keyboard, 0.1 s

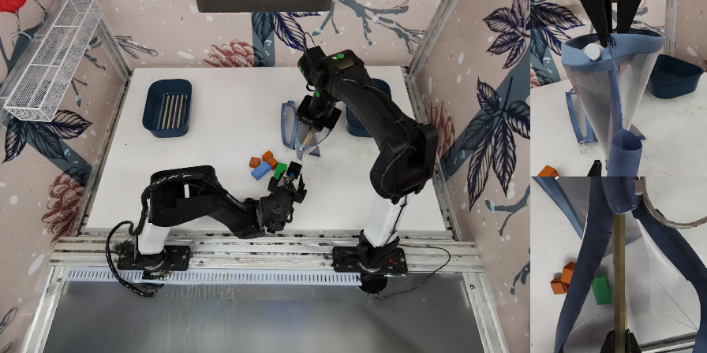R 116 685 519, -10 99 10, 88 13 -45, 6. L 72 745 431, 36 6 93, 92 11 -37, 14. Camera 882, -2 88 47, 100 2 0

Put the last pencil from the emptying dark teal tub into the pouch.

R> d1 f3 w4 i2 l1 x6 L> x14
